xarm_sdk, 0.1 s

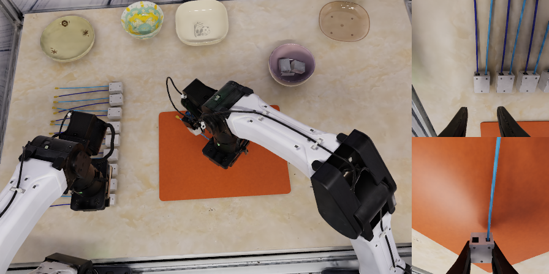R 280 -8 46, -3 -4 -100, 81 -59 0, 24. L 184 268 71, -1 0 -100, 100 4 -1, 33. Camera 6 12 853, 37 4 -93, 1 -100 -4
right.set_servo_cartesian([280.5, -8.2, 46.4, 180.0, 2.8, 53.9])
right.set_gripper_position(218)
left.set_servo_cartesian([183.6, 268.1, 71.3, -179.6, 0.1, 92.1])
left.set_gripper_position(299)

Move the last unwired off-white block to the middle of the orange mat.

right.set_servo_cartesian([284.9, -0.9, 31.6, 179.5, 0.9, 51.8])
right.set_gripper_position(0)
left.set_servo_cartesian([183.4, 267.8, 71.3, -179.6, 0.2, 92.1])
left.set_gripper_position(289)
